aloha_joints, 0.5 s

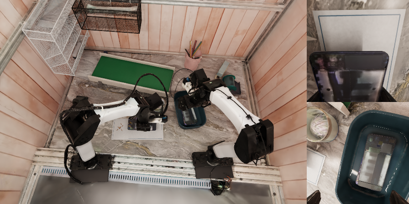R joints 19 78 61 -59 -9 2, 250 -189 137, 17 23 -96, 33 -93 -17, 92. L joints -56 103 69 -53 1 38, 184 32 56, 1 -5 -100, -100 7 -2, 70. Camera -151 0 942, 46 -2 -89, -3 -100 0
[-0.974, 1.795, 1.199, -0.917, 0.021, 0.667, 0.75, 0.339, 1.354, 1.059, -1.028, -0.156, 0.038, 0.99]

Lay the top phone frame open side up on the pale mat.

[-0.984, 1.847, 1.145, -0.874, -0.004, 0.633, 0.61, 0.347, 1.523, 1.169, -1.187, -0.009, 0.213, 1.00]
